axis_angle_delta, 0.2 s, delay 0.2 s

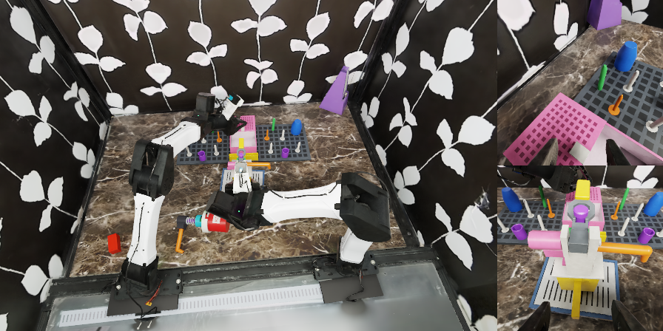R 253 -5 149, 87 -4 -49, -4 -100 1, 52. L 550 -18 123, 44 -76 -47, -86 -51 2, 40. Camera -160 3 880, 55 -4 -84, -9 -100 -1

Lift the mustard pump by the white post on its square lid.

right position: 0.2 0.1 0.7; rotation: 0.56 -0.75 -0.34 2.6
left position: 0.0 0.0 0.0; rotation: 0.38 0.93 -0.01 0.1; gripper: 4.0
